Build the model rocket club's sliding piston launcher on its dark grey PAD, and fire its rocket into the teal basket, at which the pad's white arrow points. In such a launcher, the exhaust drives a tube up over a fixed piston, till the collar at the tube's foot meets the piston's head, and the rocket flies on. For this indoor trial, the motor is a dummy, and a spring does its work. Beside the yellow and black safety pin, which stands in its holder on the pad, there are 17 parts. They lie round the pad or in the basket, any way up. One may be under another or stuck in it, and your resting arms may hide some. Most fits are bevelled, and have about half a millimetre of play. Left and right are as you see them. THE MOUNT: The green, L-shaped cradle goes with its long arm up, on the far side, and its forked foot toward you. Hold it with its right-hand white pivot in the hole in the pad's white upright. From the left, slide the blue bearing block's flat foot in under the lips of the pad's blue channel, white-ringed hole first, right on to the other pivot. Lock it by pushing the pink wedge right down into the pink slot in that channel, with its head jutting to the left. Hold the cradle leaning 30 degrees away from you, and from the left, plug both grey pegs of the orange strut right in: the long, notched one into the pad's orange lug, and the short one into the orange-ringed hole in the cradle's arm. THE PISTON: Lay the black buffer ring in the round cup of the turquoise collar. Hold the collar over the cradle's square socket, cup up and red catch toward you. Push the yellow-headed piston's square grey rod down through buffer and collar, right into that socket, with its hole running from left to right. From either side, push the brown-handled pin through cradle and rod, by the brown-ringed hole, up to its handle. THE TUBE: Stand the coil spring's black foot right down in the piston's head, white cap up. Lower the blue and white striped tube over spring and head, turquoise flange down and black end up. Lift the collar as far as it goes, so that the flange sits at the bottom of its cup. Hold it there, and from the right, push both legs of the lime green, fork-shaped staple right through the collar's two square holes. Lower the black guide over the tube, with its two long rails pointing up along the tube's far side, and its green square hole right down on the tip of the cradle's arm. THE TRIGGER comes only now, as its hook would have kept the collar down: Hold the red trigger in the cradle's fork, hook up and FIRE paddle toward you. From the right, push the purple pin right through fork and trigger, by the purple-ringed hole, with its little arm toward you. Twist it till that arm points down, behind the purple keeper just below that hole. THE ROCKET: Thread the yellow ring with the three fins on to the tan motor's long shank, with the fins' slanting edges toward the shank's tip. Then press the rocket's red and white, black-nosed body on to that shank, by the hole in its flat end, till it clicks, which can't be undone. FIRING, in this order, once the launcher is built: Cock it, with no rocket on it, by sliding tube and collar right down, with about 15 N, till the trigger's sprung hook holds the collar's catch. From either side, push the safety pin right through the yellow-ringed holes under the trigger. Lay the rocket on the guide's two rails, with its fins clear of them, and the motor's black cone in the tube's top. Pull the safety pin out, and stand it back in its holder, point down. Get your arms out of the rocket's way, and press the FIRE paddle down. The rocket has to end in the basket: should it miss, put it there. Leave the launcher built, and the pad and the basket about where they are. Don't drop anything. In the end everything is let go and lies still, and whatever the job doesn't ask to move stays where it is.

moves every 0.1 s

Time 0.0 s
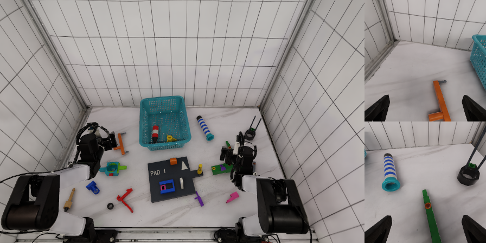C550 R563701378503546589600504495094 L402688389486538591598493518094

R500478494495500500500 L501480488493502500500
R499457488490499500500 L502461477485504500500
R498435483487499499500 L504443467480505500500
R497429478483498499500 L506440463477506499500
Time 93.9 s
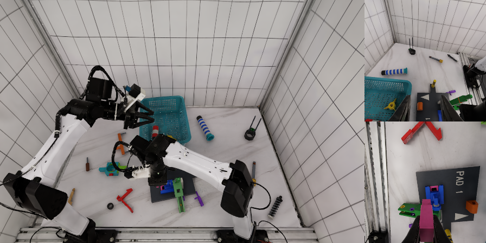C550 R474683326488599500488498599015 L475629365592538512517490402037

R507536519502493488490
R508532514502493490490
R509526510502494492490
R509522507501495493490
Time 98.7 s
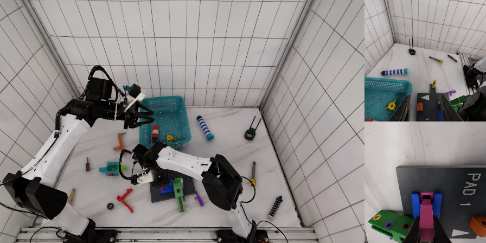C550 R476704332500600501479499598015 L475629365592538512517490402037

R499506500
R499506500
R499506500
R499505500
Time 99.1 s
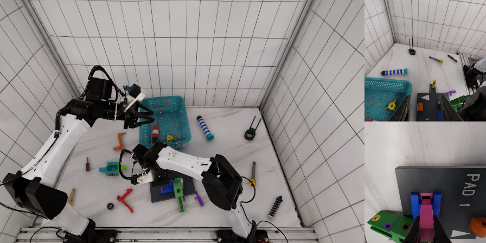C550 R476704332499600502479498598015 L475629365592538512517490402037

R500505500
R500505499
R500505499
R500505499
R500504499
R501504499
R500502500
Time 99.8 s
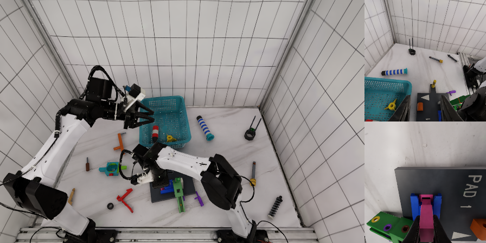C550 R476705332500600501479499598015 L475629365592538512517490402037

hold
hold
hold
hold
R500500500
R500501500
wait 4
R500502500
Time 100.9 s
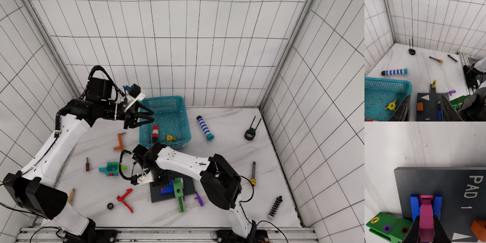C550 R476706332500600501479499598015 L475629365592538512517490402037

R500503500
R500503500
hold
hold
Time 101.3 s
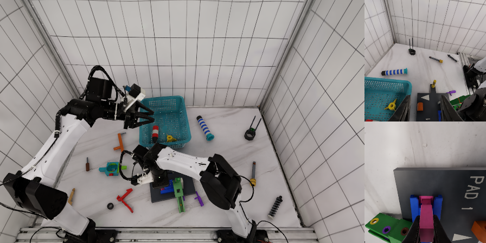C550 R476706332500600501479499598015 L475629365592538512517490402037

hold
R501504500500500499490
R501507500
R501508499
R501508499
R501508500500500498490
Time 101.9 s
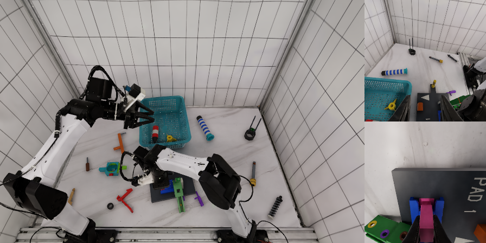C550 R476708332500600500479500598015 L475629365592538512517490402037

R502508500
R502509500
R502509500
R502507500
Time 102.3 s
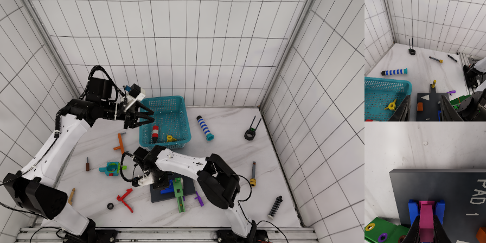C550 R476710332501600500479500598015 L475629365592538512517490402037

R502507500
R503507499
R503507499
R503507499
R503507499
R503507499
R503507499
R505510498499500497490
R506514497498500496490
R507516496497500495490
R508518495497500495490
R509520495497500494490
R510523494496500494490
R511525493496500493490
R511525493496500493490
R511525493496500493490
R511525493496500493490
R511525493496500493490
R511525493496500493490
R511525493496500493490
R512525493496500493490
R512525493496500493490
R506512497498500496514 L497510510495495502500
R500500500500500500514 L493520520489491505500
R500491500500500500512 L490530529484486508500
